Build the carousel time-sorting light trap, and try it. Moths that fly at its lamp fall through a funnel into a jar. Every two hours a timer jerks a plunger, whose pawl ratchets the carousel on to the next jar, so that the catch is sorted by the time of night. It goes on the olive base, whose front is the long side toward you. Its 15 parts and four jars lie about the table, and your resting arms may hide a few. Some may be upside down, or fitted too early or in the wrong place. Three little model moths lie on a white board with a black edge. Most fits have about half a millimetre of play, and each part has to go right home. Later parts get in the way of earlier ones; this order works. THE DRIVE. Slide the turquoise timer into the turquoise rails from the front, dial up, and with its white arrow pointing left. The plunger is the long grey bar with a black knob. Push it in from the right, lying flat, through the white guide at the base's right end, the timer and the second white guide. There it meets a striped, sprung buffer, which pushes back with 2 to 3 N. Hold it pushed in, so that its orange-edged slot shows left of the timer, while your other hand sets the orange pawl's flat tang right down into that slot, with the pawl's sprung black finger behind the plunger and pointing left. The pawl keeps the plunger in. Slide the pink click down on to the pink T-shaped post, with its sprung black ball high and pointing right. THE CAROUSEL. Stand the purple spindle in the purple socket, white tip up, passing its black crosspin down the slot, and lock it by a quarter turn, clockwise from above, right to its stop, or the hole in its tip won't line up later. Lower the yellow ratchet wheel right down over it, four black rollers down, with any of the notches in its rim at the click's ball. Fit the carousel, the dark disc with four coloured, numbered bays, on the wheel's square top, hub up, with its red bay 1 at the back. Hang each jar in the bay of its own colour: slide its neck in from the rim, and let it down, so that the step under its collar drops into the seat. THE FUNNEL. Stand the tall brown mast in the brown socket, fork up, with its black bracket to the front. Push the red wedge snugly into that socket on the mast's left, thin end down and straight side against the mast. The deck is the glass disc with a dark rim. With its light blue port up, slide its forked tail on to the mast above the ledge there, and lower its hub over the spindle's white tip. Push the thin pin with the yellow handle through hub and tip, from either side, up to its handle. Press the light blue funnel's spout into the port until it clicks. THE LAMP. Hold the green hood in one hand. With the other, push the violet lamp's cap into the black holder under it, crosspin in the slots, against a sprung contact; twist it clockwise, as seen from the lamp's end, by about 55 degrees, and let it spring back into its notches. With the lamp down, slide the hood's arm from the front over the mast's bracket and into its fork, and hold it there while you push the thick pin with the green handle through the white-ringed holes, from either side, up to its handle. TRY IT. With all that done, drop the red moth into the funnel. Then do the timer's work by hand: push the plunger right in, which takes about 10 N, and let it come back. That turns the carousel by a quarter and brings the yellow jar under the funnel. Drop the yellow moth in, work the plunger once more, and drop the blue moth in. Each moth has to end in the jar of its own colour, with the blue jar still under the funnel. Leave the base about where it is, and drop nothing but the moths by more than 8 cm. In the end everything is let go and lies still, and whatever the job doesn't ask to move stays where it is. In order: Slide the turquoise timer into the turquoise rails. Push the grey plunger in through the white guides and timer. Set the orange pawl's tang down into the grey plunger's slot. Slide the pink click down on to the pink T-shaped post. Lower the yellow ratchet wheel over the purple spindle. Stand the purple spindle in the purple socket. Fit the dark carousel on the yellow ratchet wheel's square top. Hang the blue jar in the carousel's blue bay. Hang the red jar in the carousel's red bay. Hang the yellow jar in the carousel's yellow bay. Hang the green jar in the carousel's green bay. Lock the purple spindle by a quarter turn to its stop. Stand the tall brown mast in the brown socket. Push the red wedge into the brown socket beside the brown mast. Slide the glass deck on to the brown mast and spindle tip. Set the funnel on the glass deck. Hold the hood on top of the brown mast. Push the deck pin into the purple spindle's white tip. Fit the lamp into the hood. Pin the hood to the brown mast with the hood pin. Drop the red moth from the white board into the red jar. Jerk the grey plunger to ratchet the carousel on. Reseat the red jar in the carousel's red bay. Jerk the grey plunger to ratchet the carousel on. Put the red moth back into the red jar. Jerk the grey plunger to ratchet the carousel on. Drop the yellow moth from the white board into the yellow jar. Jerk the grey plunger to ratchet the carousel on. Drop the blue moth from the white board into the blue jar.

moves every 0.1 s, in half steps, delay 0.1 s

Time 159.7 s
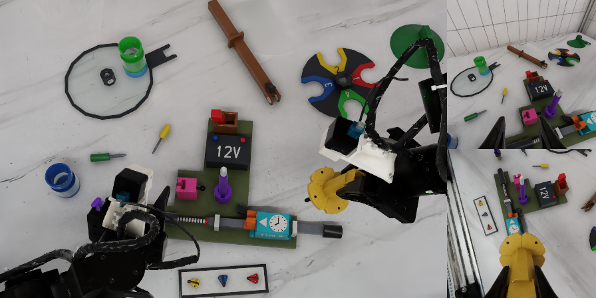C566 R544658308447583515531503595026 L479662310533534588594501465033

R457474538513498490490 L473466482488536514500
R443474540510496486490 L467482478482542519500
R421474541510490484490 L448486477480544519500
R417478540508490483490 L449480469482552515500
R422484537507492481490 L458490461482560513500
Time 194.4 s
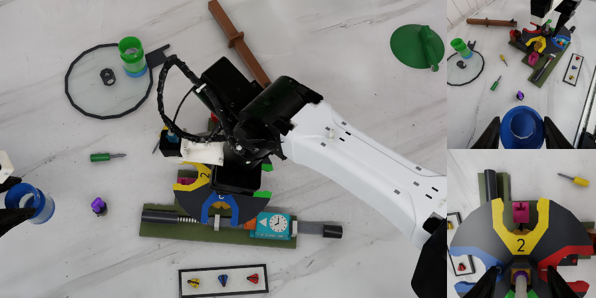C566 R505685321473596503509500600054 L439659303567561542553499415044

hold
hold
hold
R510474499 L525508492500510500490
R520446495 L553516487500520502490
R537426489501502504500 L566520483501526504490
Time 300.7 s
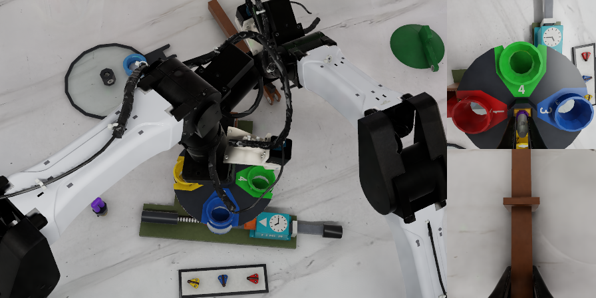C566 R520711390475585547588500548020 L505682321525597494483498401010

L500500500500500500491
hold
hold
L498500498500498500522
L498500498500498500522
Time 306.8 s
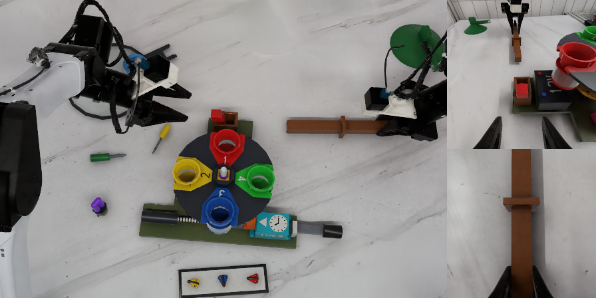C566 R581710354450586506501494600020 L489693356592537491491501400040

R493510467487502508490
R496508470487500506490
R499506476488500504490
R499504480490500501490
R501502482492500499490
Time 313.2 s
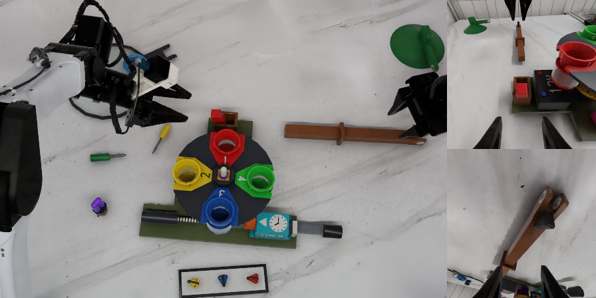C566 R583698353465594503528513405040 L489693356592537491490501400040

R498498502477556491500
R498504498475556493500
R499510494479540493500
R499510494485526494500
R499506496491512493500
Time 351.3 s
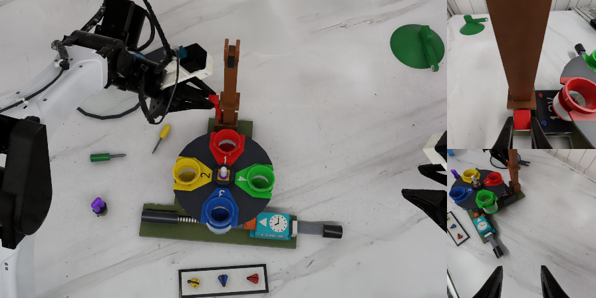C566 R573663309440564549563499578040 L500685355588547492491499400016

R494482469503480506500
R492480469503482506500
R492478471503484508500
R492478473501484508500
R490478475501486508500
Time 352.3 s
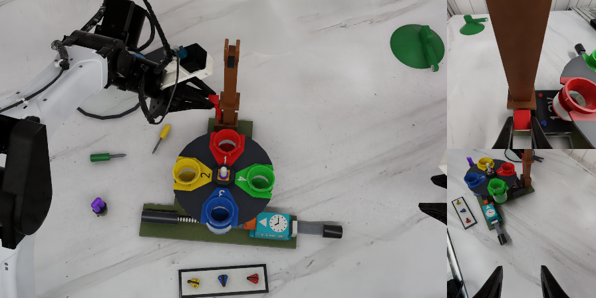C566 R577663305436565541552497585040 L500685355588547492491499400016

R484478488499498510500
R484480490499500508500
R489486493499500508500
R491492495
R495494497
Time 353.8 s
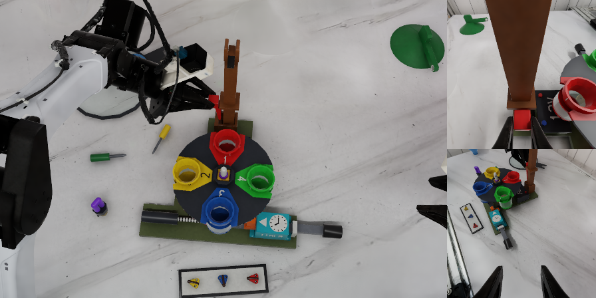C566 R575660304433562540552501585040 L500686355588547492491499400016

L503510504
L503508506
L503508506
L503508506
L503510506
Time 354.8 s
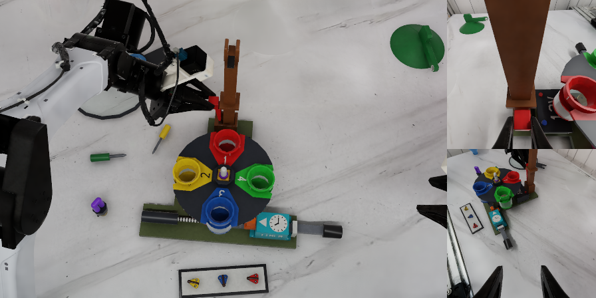C566 R575660304433562541552501585040 L500687355588547492492499400016

L503512504
L502512502
L502514502
L502514500
L502516500
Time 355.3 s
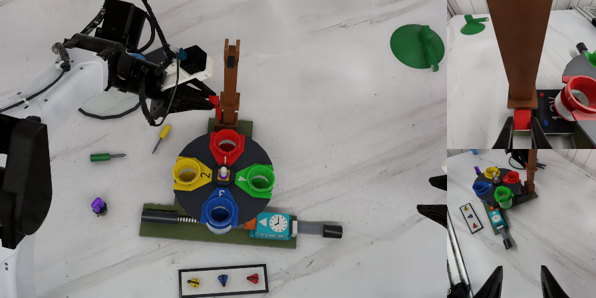C566 R575660304433562541552501585040 L500687355588547493492500400016

L502516500
L502516500
L502516500
L500518500
L500520500
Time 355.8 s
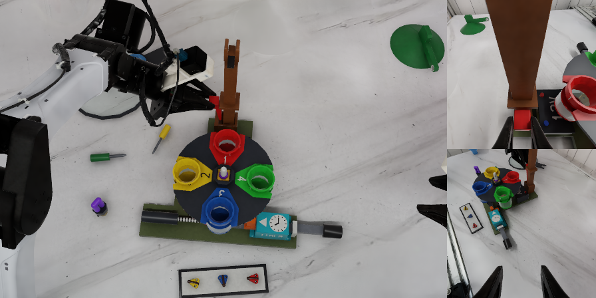C566 R575660304433562541552500585040 L500687355588547493492500400016

L502524500
L502530500
L502532500
L502530500
L502528502
L502528502
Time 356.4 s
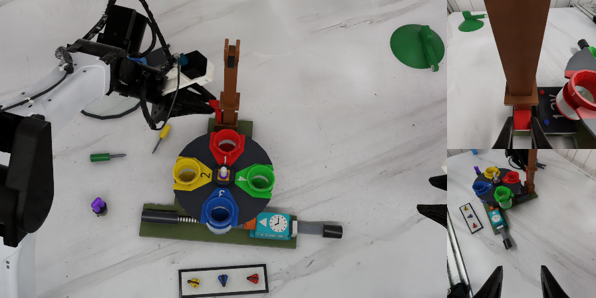C566 R575660304433562541552500585040 L500690355588547493492500400016

L502528502
L502530502
L502532502
L502530502
L500530500
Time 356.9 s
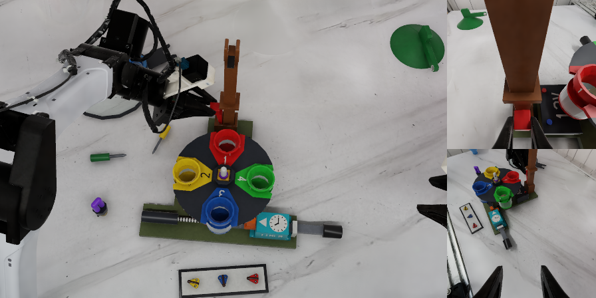C566 R575660304433562541552500585040 L501693355588547493492500400016

L500530500
L500530500
L500526502
L498522502
L498518502
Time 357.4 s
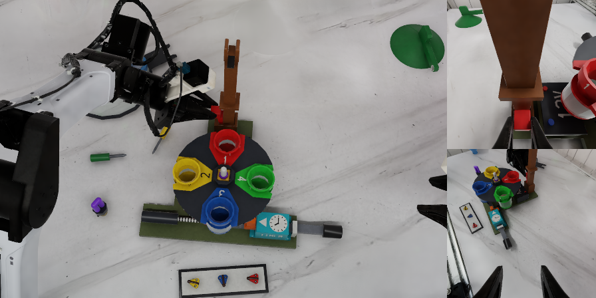C566 R575660304433562541552500585040 L501695355588546492491500400016

L498516500
L498516500
L498516500
L498514500
L498512500
L498510500
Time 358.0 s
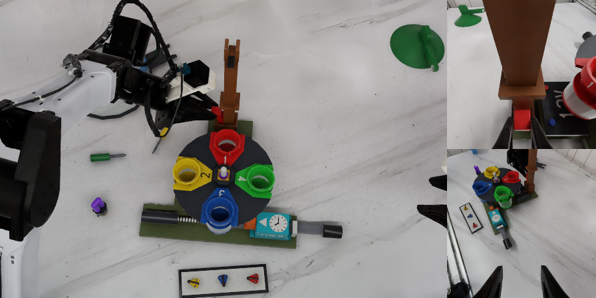C566 R575660304433562541552500585040 L501696355588546492491500400016

L498510500
L498508498
L500508498
L500508498
L498508498
L498508500
L500500500500500500490
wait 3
L495520497497498506490
L491538495491496511490
L487554492488496516490
L484564490487494520490
L482572488485494522490
L482572490487494522490
L480580489485494524490
L480586487483492525490
L478590487482492527490
L478596485482492529490
L476602485480492531490
L475608483480490533490
L473608484480490533490
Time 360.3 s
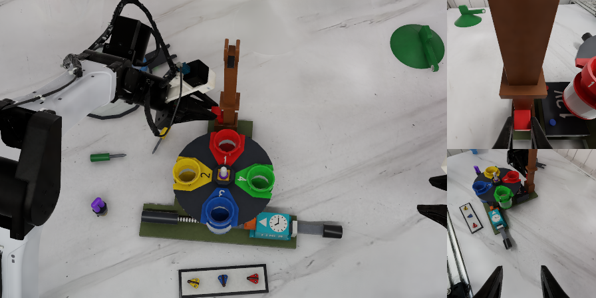C566 R575660304433562541552500585040 L501696355589545492491499400016

L473608484480492533490
L475608481480492533490
L473608482482492533490
L473608482483492535490
L473606482483492535490
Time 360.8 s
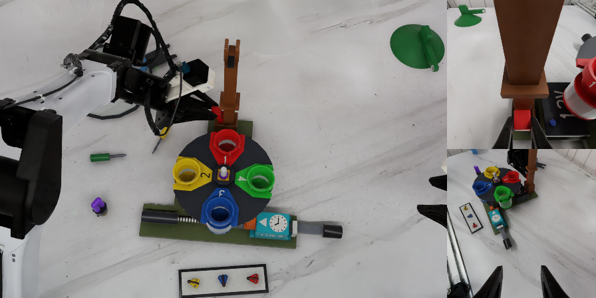C566 R575660304433562541552500585040 L501696355589545492491498400016

L473606482483492535490
L473606482483492535490
L473606482483492535490
L473606482483492535490
L473606482483492535490
L480582487486494526490
L484558490491496519490
L491534495493496511490
L498510498499498504490
L496512499499498504522
L495514497497498505522
L495514497497498505518
L498496500
L500480502
L502476502
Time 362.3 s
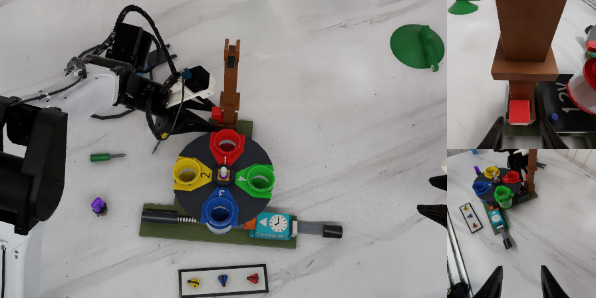C566 R575660304433562541552500585040 L501702355587548491492495400036

L502476502
L502476502
L502476502
L502478502
L502478502
L502478502
L502484502
L502490502
hold
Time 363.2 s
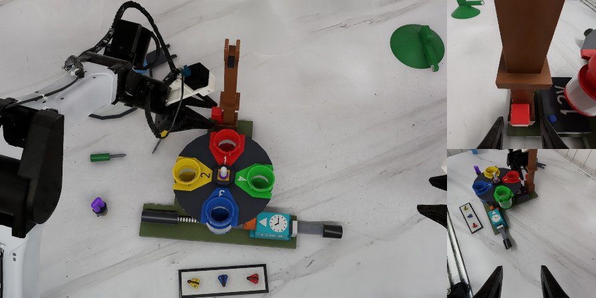C566 R575660304433562541552500585040 L501699355588548492493497400036

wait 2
L476484503
L452468507
L433464513500498502513
L416464520503492506513
L410476523500486514507
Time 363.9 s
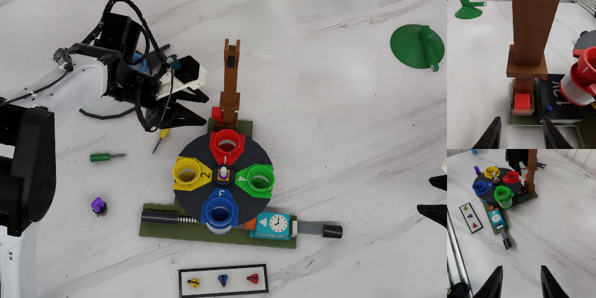C566 R575660304433562541552500585040 L493695358588548494495496400049

L414490522499482520500
L415500528498478527500
L411508531498476531500
L408510535497472533500
L404510536495470535500
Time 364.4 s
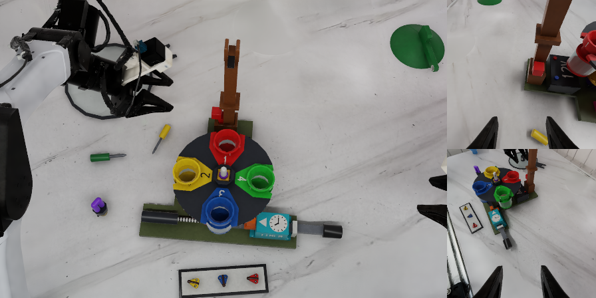C566 R575660304433562541552500585040 L478692363582557504509494401049

L404508538495470535500
L402508538495470535500
L402508536495468535500
L402510534493468533500
L400512534491468534500
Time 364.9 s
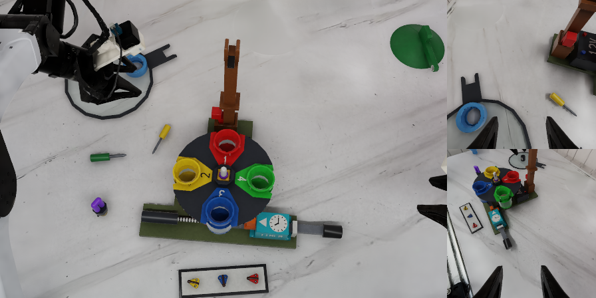C566 R575660304433562541552500585040 L463692370569570516527495404049

L402510534493470533500
L425516525492476527500
L434530515489478524500
L439536513487480522500
L439534515489480522500
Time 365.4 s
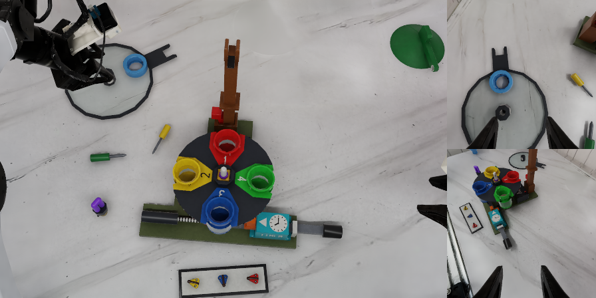C566 R575660304433562541552500585040 L451689374557579524540498409049

L440534519491482519500
L453542511490486516500
L467552509488490512500
L475560508487492510500
L479562511489492510500
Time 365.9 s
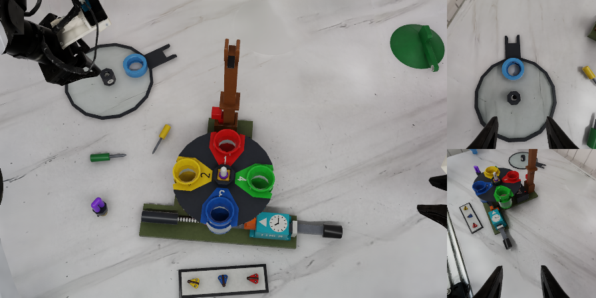C566 R575660304433562541552500585040 L446689377551582527546500411049

L479560511491492509500
L482556515493492511500
L482558517493492511500
L484556514493494509500
L486552512493496509500
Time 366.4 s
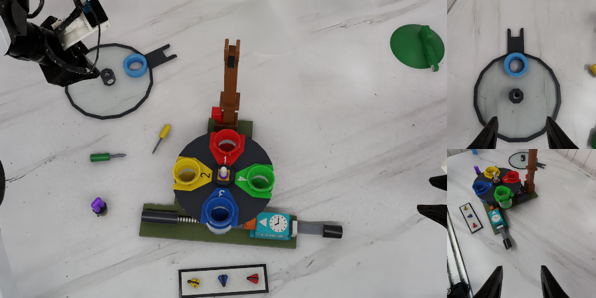C566 R575660304433562541552500585040 L445692378548584526549499413049

L487544510495496507500
L490538512497498506500
L490536512497498506500
L489536510497498506500
L491534507497498506500
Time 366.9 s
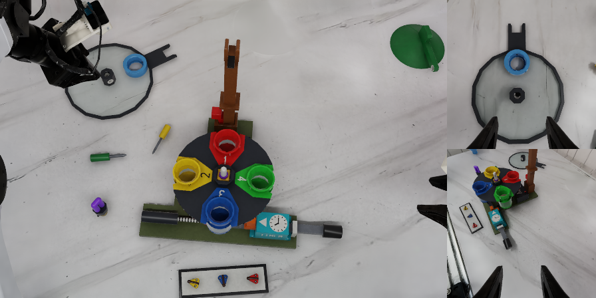C566 R575660304433562541552500585040 L444695378547584525549499413049

L495522505
L496510503
hold
hold
hold
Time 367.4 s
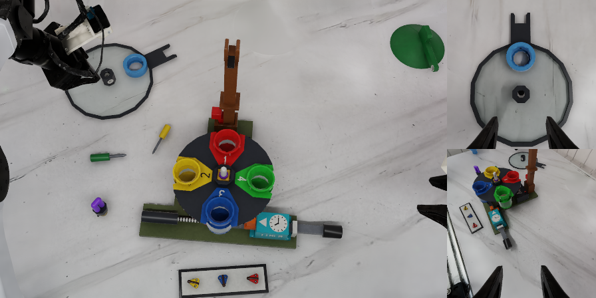C566 R575660304433562541552500585040 L443698379545586525550499413049

hold
L511520505
L520536511
L520540511
L521544509
L519538505
L515534504
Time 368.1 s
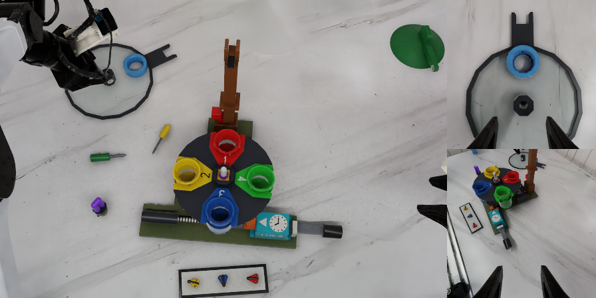C566 R575660304433562541552500585040 L446703382545586526550500413049

L508528501
L508526499
L508526497
L510528497
L512530496
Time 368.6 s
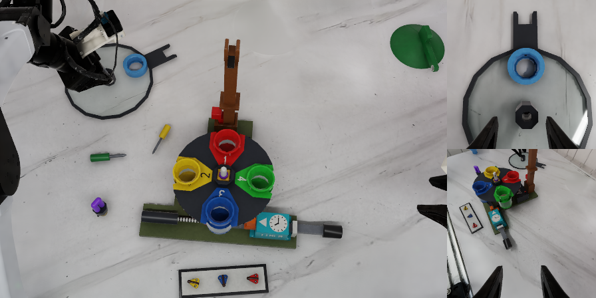C566 R575660304433562541552500585040 L447706383545585527550501414049

L512532496
L509528495
L507522493
L505516491
L503514492
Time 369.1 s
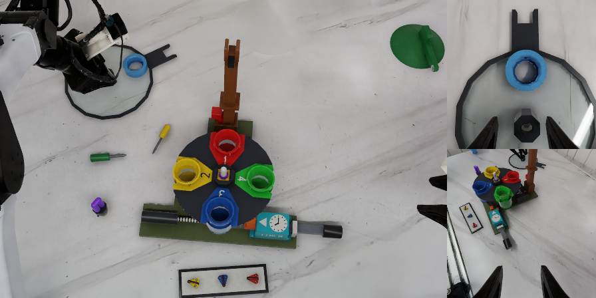C566 R575660304433562541552500585040 L449709384545585527550501414049

L503514492
L503510492
L503508495
L501504496
hold
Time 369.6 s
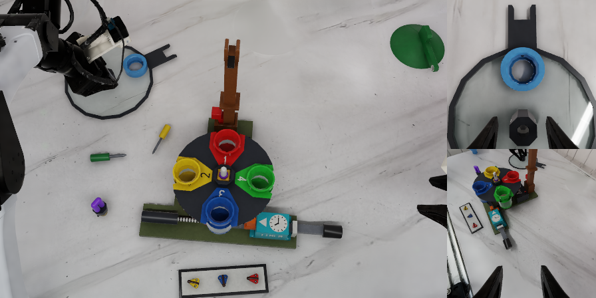C566 R575660304433562541552500585040 L449710383545586525550499414049

hold
hold
hold
L498500500500500498460
L500500500500500498460
L500500500500500498469
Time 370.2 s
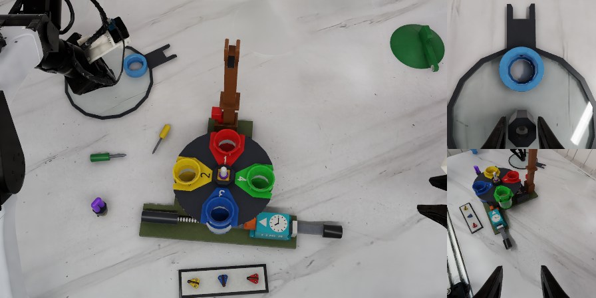C566 R575660304433562541552500585040 L449710383545586525550499414026

L502500500500500498475
L502500500500500498475
L502500500500500498475
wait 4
L504460497
L503420494
L517392461500490498490
L529368435504480499490
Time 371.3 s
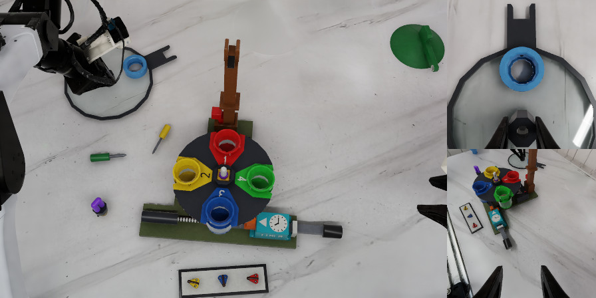C566 R575660304433562541552500585040 L449709381545586522551495414026

L544352409508472499490
L535366447514478502490
L532370455520472501490
L527386448516466502490
L528392413510460503490
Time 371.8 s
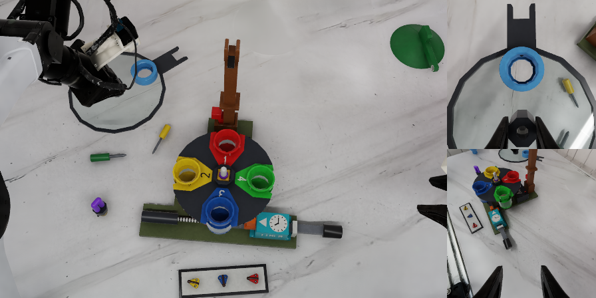C566 R575660304433562541552500585040 L458692363542587525563492422026

L536374408513458504490
L542362411517458504490
L537368408516454502490
L529380403512452502490
L524392398506450503490
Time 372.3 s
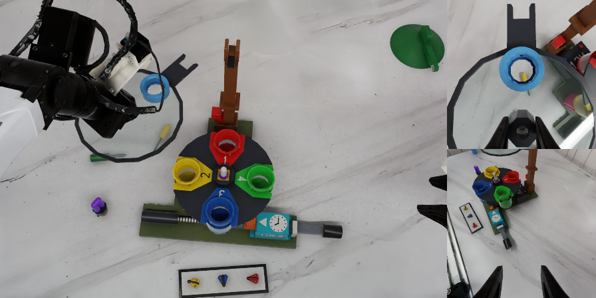C566 R575660304433562541552500585040 L470672342535586536577495436026

L522396398506448503490
L518398398506448503490
L514392401508446503490
L509396420512448500490
L505406435514450500490
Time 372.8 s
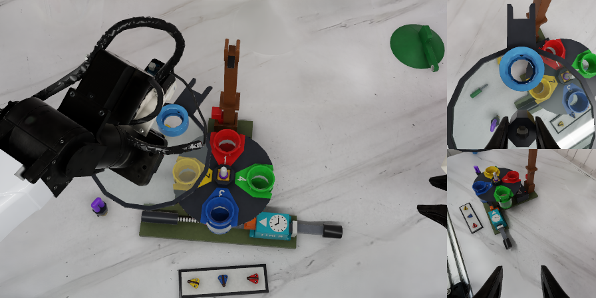C566 R575660304433562541552500585040 L483659319526589538588495452026

L507432447514452500490
L511450452514452500490
L523474462516456500490
L531492475516456500490
L537506491516458500490
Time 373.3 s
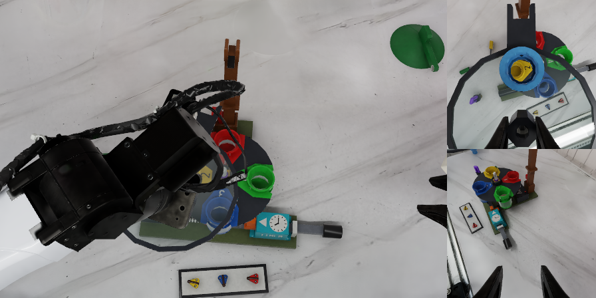C566 R575660304433562541552500585040 L492656305516590541595497468026

L540512500518462497490
L541512506520464497490
L546512508522468495490
L544512526521472493490
L538508543521476493490
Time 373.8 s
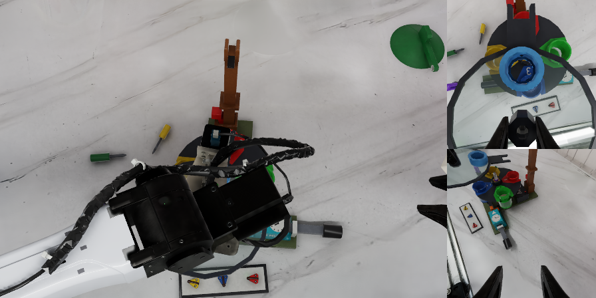C566 R575660304433562541552500585040 L503667300506591542598501483026

L523490545521480491490
L510478555523486493490
L501468563523490493490
L497468567522492495490
L496468557520494497490
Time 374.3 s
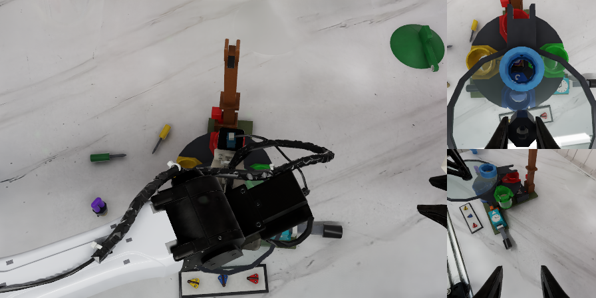C566 R575660304433562541552500585040 L507672305505590543600499490026

L497468551520498497490
L499462547520500497490
L499462549520500497490
L497466547518498499490
L499466547518498499490
